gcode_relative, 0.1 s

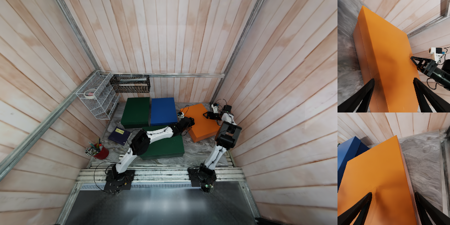R 475 -434 119, 65 42 -63, 18 -89 -41, 89. L 389 -242 142, 70 -55 -44, -5 -66 75, 77. Camera -118 -50 874, 64 -1 -77, -1 -100 0

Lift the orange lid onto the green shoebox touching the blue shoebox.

T1 G91 G1 X-0.3 Y0.5 Z0.3 A0.0 B0.0 C0.0 S89.5
T2 G91 G1 X-0.2 Y0.3 Z-0.5 A0.0 B0.0 C0.0 S77.1
